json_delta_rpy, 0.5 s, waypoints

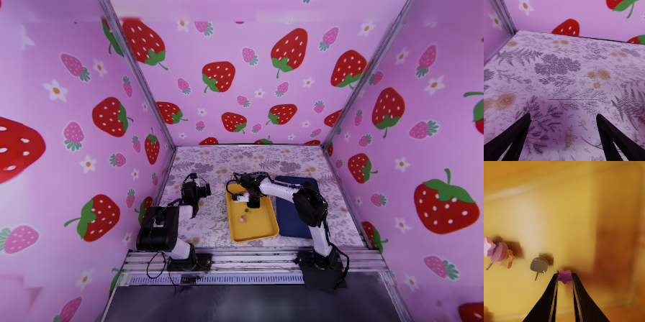R 277 4 21, 0 12 -99, 100 -6 -1, 21. L 383 305 64, 86 1 -51, 5 -100 7, 93. Camera -105 60 889, 63 0 -78, -1 -100 0

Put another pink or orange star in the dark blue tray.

{"right": {"position": {"x": -2.6, "y": -2.7, "z": 56.7}, "rotation": {"roll": -0.4, "pitch": 0.4, "yaw": -0.3}, "grip": 0.19}, "left": {"position": {"x": 0.1, "y": 0.1, "z": 0.2}, "rotation": {"roll": 0.1, "pitch": 0.0, "yaw": 0.0}}}
